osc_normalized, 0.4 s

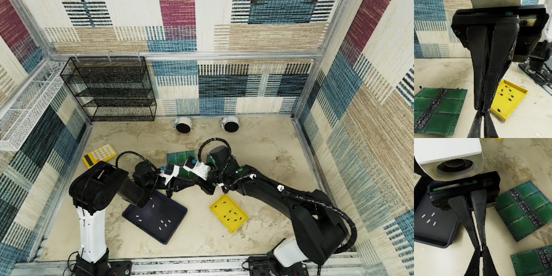R 275 -21 137, 25 71 -65, 94 -34 -1, 4. L 278 -5 113, -9 -100 0, -100 9 1, 3. Camera -127 -61 884, 63 -1 -77, -3 -100 -1

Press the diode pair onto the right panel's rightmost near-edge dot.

[-0.003, -0.030, 0.028, -0.001, -0.005, -0.067, 1.00, 0.006, 0.030, -0.014, 0.000, 0.000, 0.000, 0.35]
